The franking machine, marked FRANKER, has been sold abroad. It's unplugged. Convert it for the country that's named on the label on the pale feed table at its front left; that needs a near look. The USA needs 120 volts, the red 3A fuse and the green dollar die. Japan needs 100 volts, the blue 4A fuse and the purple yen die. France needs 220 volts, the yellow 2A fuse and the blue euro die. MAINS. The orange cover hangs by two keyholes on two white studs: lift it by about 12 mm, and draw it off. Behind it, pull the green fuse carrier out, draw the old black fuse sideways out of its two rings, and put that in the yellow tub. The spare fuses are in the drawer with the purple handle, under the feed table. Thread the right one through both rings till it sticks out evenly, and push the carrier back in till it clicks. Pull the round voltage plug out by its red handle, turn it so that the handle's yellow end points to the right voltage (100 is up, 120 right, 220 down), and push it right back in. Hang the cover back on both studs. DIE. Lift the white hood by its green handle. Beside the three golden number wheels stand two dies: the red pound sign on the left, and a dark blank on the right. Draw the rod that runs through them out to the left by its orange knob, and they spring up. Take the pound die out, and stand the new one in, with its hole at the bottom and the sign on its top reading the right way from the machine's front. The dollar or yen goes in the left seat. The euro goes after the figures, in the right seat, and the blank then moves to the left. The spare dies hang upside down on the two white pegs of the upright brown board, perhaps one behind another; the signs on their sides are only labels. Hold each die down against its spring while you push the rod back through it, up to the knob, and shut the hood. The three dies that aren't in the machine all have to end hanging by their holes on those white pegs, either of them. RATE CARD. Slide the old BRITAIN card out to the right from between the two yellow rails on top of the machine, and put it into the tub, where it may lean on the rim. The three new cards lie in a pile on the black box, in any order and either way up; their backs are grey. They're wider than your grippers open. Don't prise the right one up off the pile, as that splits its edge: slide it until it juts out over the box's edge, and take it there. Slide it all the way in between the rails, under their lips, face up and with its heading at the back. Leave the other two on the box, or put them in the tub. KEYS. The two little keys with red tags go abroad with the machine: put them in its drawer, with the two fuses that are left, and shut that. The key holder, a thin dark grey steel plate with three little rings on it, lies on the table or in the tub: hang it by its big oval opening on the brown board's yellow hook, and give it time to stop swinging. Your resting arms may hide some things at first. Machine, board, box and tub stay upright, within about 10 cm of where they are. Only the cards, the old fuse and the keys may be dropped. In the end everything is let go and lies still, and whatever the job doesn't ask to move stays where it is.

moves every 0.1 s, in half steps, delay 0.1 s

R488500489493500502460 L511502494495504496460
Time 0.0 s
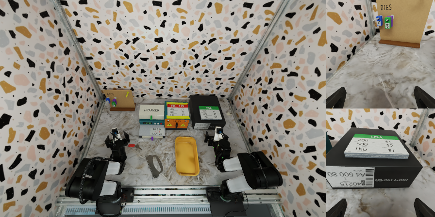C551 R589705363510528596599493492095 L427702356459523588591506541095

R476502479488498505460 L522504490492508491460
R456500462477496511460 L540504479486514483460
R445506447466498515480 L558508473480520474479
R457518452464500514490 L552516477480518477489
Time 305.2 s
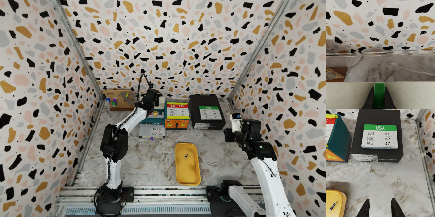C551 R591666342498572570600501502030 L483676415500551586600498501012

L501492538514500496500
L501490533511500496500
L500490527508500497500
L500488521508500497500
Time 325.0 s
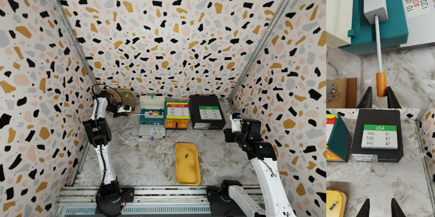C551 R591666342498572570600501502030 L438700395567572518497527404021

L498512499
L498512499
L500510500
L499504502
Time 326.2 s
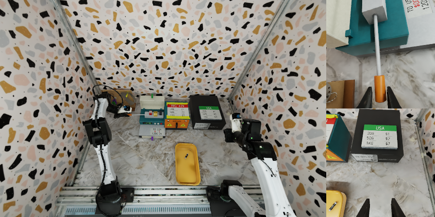C551 R591666342498572570600501502030 L439702395568571517497526403021

hold
L504500498
L508500499
L506498500
L503492503
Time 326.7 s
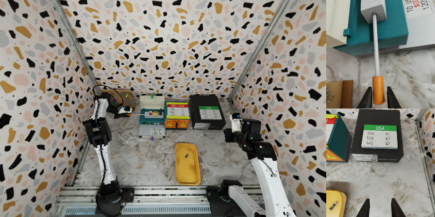C551 R591666342498572570600501502030 L439703395569571517498525403021

L502490501503500503495
L502490501503500503495
L503490500502500501492
L503492500502500501492
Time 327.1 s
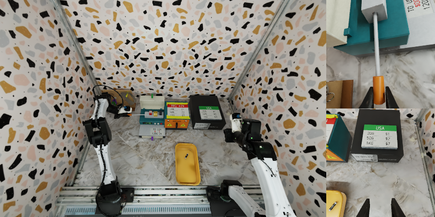C551 R591666342498572570600501502030 L439703395568571517499525403016

L503494500502500501493
L503496500502500501494
L501496498502502501495
L503498497500502500506
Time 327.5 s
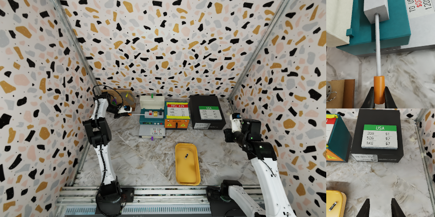C551 R591666342498572570600501502030 L439702395568571519499526403014

L498498496
L495498496
L490496496
L484496497
L481496497
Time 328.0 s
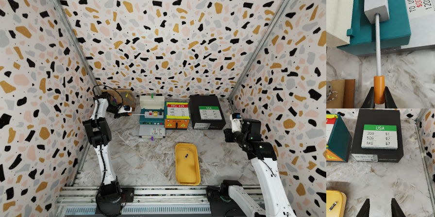C551 R591666342498572570600501502030 L439702396568571519499527404014

L486500495
L490508494
L488512495
L488512495
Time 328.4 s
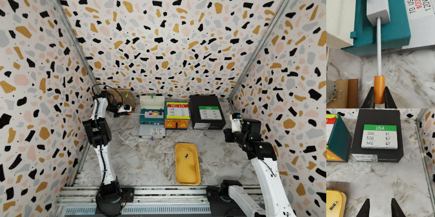C551 R591666342498572570600501502030 L439700396568571519498528404014

L488512495
L488512495
L491512495
L491512495
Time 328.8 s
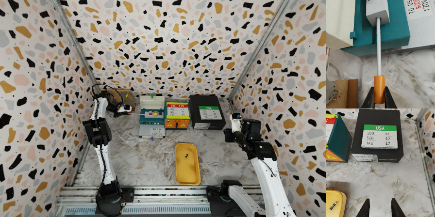C551 R591666342498572570600501502030 L439700396568571518497527404014

L491512495
L495512496
L506512500
L510512501
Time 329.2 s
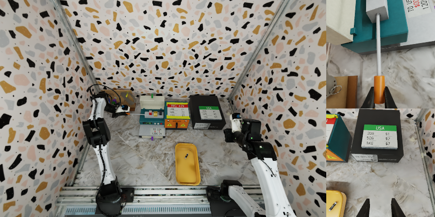C551 R591666342498572570600501502030 L436700395569570519499527404014

L507512501
L504510501
L503510500
L503510500
L503508500
L503508500
L503508500
L503508500
L502508501
L500506500
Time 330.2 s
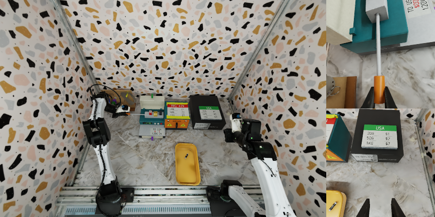C551 R591666342498572570600501502030 L437700395569570518499526404014

L500504500
hold
hold
hold
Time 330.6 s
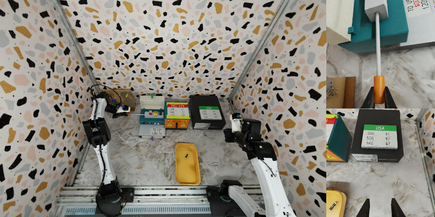C551 R591666342498572570600501502030 L437701395569570518499526403014

hold
hold
R483502507 L498498499502500501522
R467504514503500500500 L498498499502500501522
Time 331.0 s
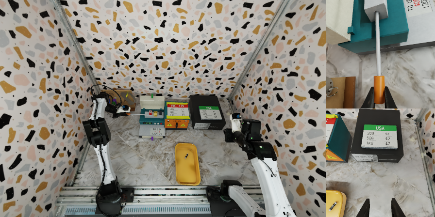C551 R591666342498572570600501502030 L437702395568571518498526403018

R444508525504502501500 L499492502501500498514
R434512536507506501500 L499482507505498497500
R432516541509510502500 L498482509505498497500
R460512534509514502500 L499484510505498497500
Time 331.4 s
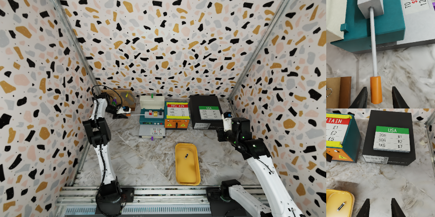C551 R579668345494571570600501508030 L437703394567572516497524403035

R463506537511516502500 L499484510505498497500
R455502540514516502500 L499486507505498497500
R435508544513512501500 L500490503
R451508534510512501500 L500492503
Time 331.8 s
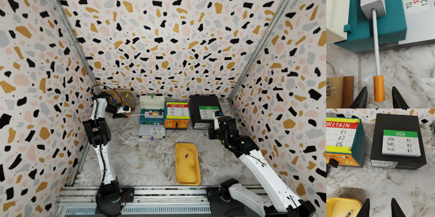C551 R569670350494569572600501507030 L437702395567572517497525403035

R457504537511514502500 L502494501
R450498539516514503500 L502494501
R432500544516510503500 L502496501
R446494538513510503500
